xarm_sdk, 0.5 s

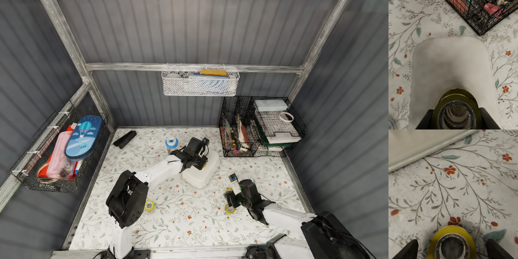R 269 -182 24, 60 27 -75, 42 -91 1, 72. L 413 -27 120, 50 -39 -77, -63 -78 -1, 45. Camera -53 37 871, 67 -3 -74, -3 -100 2
right.set_servo_cartesian([268.7, -182.4, 24.1, 179.5, -41.5, 25.1])
right.set_gripper_position(685)
left.set_servo_cartesian([412.6, -26.9, 120.5, -179.5, -39.3, -39.0])
left.set_gripper_position(423)

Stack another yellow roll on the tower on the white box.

right.set_servo_cartesian([265.8, -183.4, 13.1, 179.2, -39.9, 25.3])
right.set_gripper_position(552)
left.set_servo_cartesian([413.5, -28.7, 115.0, -179.6, -39.8, -39.5])
left.set_gripper_position(679)
